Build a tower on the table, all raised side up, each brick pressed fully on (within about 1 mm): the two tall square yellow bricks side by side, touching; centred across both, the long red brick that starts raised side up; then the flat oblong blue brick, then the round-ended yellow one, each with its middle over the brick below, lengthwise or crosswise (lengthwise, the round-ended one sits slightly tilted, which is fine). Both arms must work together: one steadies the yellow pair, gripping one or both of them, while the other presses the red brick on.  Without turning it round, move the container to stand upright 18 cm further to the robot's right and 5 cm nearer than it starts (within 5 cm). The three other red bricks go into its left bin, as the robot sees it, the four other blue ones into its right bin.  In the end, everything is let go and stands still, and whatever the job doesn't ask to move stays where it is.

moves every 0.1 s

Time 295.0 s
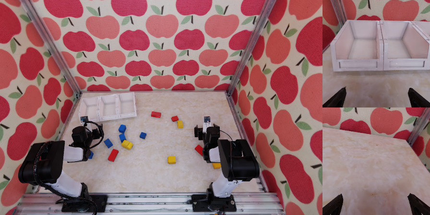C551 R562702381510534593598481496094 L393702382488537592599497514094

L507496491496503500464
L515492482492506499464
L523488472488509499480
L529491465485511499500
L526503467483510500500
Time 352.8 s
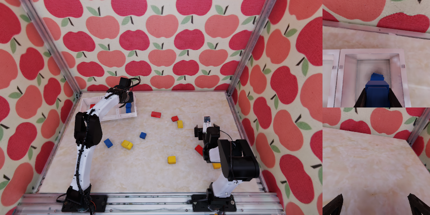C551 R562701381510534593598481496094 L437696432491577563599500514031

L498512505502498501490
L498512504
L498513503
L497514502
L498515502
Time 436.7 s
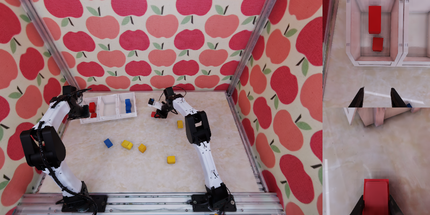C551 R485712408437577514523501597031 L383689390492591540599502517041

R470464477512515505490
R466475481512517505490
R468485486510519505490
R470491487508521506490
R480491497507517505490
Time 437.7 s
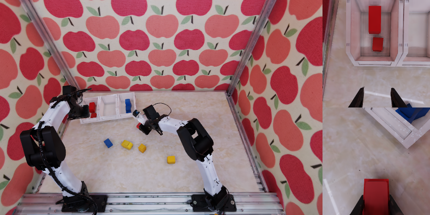C551 R464710383444575535552499585031 L383689390492591540599502517041

R489497497501515501490
R491498497501514500490
R491499496501512500490
R493502498501509501490
R498505502501507501490
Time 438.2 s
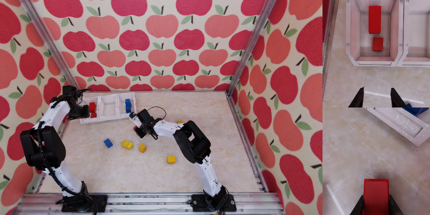C551 R460711379449577539561500579031 L383689390492591540599502517041

R501507504502506501490
R501509505502505500490
R499508505502504500490
R498508505502503501490
R498511504502502501490
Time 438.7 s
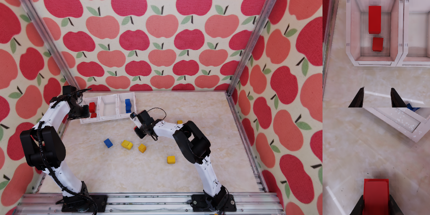C551 R460712380450577541564501577031 L383689390492591540599502517041

R498513504
R499513503
R499512504
R499512503
R499513503
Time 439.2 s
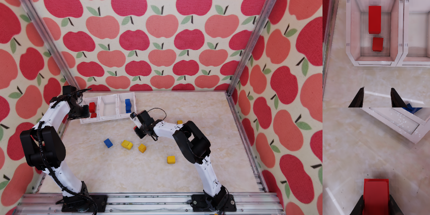C551 R460712380450576542565501576031 L383689390492591540599502517041

R500513503501501499529
R500512502501501499529
R501507501501501499520
hold
R499498501
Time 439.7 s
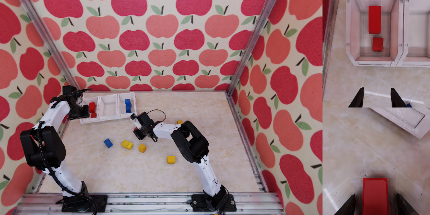C551 R460716380451576543565499576058 L383689390492591540599502517041

hold
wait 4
R502491498
R504483496
R507475494
R509466492
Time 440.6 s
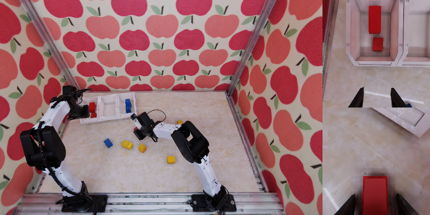C551 R461715380452577543565499576058 L383689390492591540599502517041

R514458487500498495500
R519455483500496490500
R527460476498493483500
R531463472498491479500
R525471478498492483500
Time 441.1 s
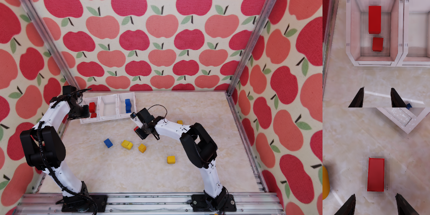C551 R467704373461583539561492579058 L383689390492591540599502517041

R529476475498491482500
R533478472497490480500
R528480477497491484500
R530476475497490484500
R532475473497489482500
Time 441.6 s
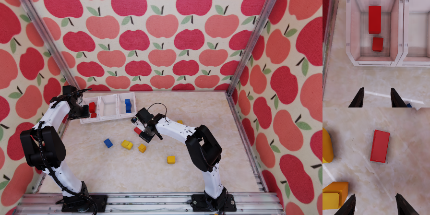C551 R476701365476592531551485585058 L383689390492591540599502517041

R527478478498491486500
R529479475497489484500
R533480472495488483500
R539482467493486480500
R542481464492485479500
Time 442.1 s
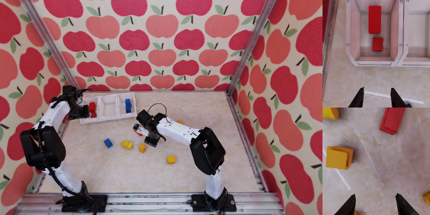C551 R486699355492597523536481591058 L383689390492591540599502517041

R543483463492484479500
R544486462491483478500
R546492460489483478500
R547497460487483477500
R539498468489487482500
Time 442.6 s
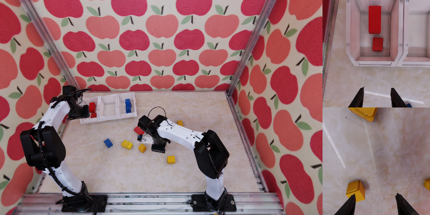C551 R497698344511598514515485598058 L383689390492591540599502517041

R535498472490488484500
R532498475491489487500
R530498476491490487500
R527496478492491489500
R523496481492492490500
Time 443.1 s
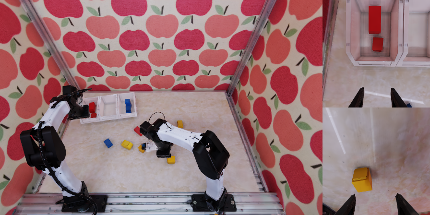C551 R504702339522597508503491600058 L383689390492591540599502517041

R521496483493493491500
R520496484493494492500
R519497485493494492500
R519498485493494492500
R519498485493494492500
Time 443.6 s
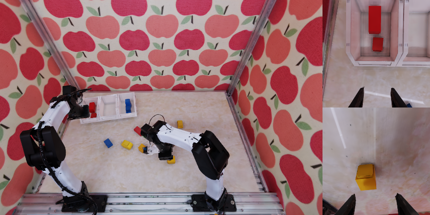C551 R507703336526596506497495600058 L383689390492591540599502517041

R518498486493495492500
R516496487494496493500
R514495489495497494500
R514495489495497494500
R514495489495498494500
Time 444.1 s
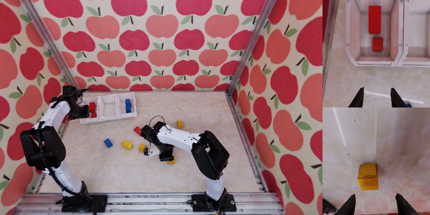C551 R508704335528596505495496600058 L383689390492591540599502517041

R513494490495498494500
R512494490496498495500
R510495492497499496500
R506496495498499498500
R503496498
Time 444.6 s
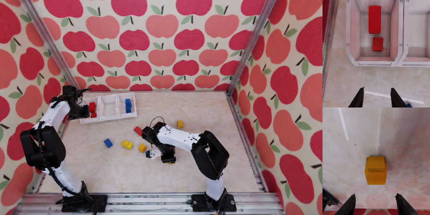C551 R511703333533594501493501600058 L383689390492591540599502517041

R501497500
R499498501
hold
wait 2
R499509501
R499516501500499500500
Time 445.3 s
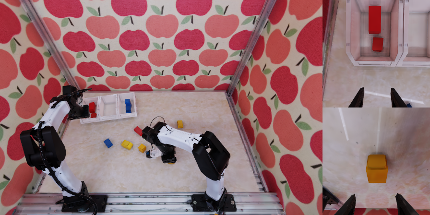C551 R511703332533594501493501600058 L383689390492591540599502517041

R498520501
R496519503501498501500
R494518504
R494518504
R494518504
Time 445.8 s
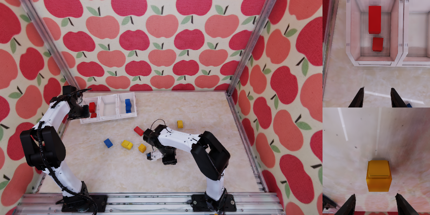C551 R512707332532595502492501600058 L383689390492591540599502517041

R494519504
R495519503
R496519503
R496516502
R496513502
